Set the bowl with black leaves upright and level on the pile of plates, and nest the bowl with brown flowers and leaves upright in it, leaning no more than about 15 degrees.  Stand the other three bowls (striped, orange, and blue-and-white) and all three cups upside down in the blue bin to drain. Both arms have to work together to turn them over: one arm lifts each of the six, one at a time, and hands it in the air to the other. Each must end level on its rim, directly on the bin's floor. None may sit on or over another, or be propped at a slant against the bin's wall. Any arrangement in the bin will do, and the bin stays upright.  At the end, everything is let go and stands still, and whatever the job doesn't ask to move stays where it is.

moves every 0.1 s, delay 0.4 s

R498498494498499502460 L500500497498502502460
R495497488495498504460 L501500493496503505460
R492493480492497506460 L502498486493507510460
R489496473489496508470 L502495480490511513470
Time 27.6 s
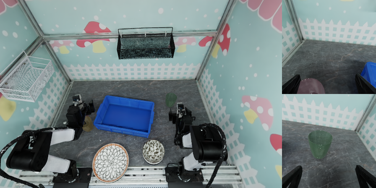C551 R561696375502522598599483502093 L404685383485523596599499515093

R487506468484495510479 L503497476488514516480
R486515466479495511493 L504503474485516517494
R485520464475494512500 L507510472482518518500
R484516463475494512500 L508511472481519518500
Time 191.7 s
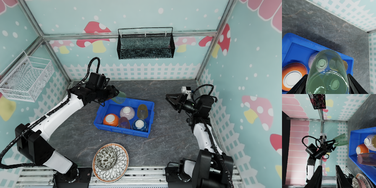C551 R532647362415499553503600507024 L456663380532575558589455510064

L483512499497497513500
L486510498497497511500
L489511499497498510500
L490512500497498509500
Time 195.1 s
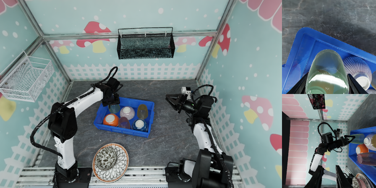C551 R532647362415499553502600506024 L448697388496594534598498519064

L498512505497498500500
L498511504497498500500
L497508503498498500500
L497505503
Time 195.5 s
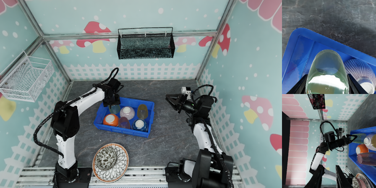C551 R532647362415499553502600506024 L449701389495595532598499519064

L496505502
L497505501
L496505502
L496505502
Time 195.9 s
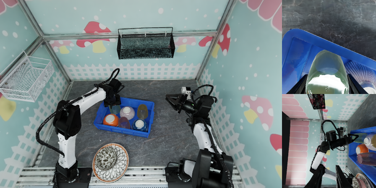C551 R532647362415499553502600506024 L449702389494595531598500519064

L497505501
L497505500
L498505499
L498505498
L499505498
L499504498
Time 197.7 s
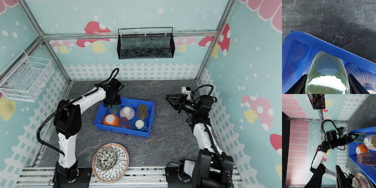C551 R532647362415499553502600506024 L447706390493596528598500522075

L503476500505502498500
L503467501508501497500
L502451501512501495500
L501442500513501494500
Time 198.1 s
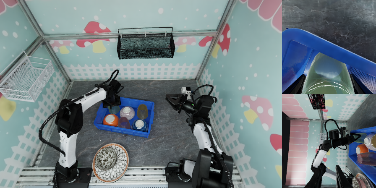C551 R532647362415499553502600506024 L447707390493596527597501523074

L495443494513501495500
L489447488512501495500
L482463481507501497500
L481475480504502499500
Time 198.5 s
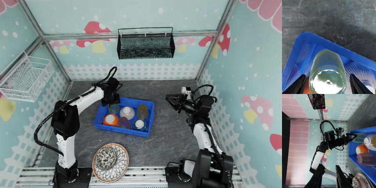C551 R532647362415499553502600506024 L447698390496594533597496523074

L481485483
L482491486
L486493488
L491494493
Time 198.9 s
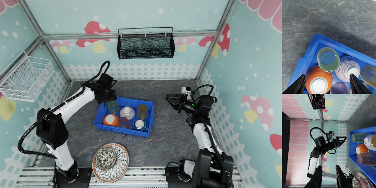C551 R532647362415499553502600506024 L444682385501590544597489521074

L493494495
L493494496
L492495495
L492494495
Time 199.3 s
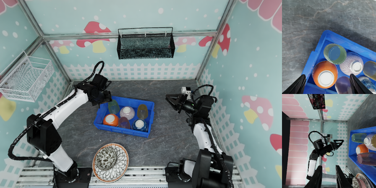C551 R532647362415499553502600506024 L439679380501590543597489521074

L493494495
L493494496
L494495497
L496496499
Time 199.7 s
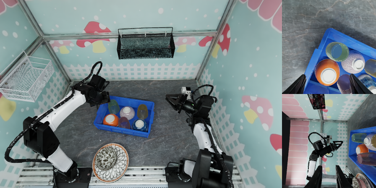C551 R532647362415499553502600506024 L437678378501590543597489521074

L498497500
L498498501
L498498501
L499497502
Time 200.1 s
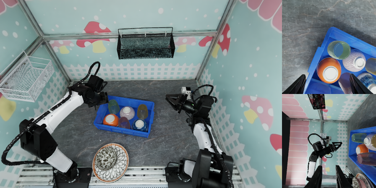C551 R532647362415499553502600506024 L435677376501590544597489521074

L500497502
L501498502
L501498502
L501498502
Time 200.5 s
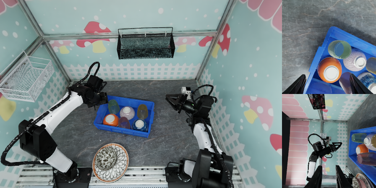C551 R532647362415499553502600506024 L435677376501590543597489520074

L501499502
L500499502
L500499502
hold
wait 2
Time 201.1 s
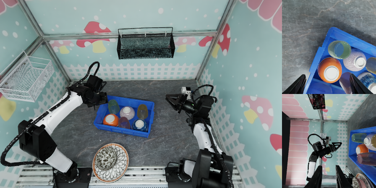C551 R532647362415499553502600506024 L435676376501590544597489520074

hold
hold
hold
hold
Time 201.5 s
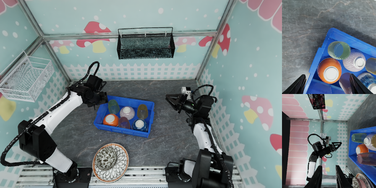C551 R532647362415499553502600506024 L435676376501590544597489520074

hold
hold
hold
hold
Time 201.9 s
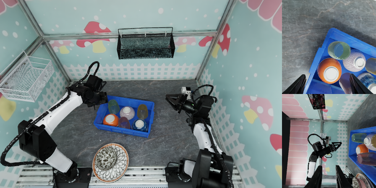C551 R532647362415499553502600506024 L435676376501590544597489520074

hold
hold
hold
hold
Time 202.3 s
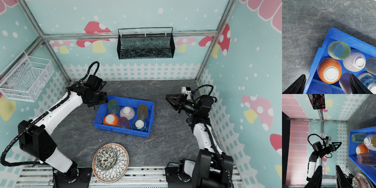C551 R532647362415499553502600506024 L435676376501590544597489520074

done
